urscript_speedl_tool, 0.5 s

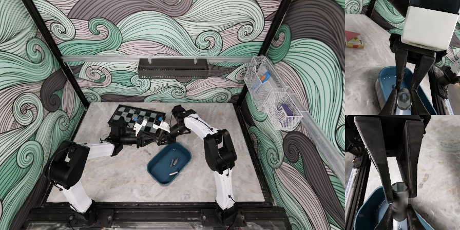R -65 759 458, -77 58 -26, 1 42 91, 19. L -94 739 468, 98 18 12, 20 -56 -80, 19. Camera 909, 0 76 65, 100 -1 0

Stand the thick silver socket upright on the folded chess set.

speedl(in_tool([-0.012, -0.002, -0.023, 0.00, -0.08, -0.01]), a=5) # right
rq_move(161) # right
speedl(in_tool([0.005, -0.015, -0.022, 0.08, -0.02, 0.00]), a=5) # left
rq_move(255) # left
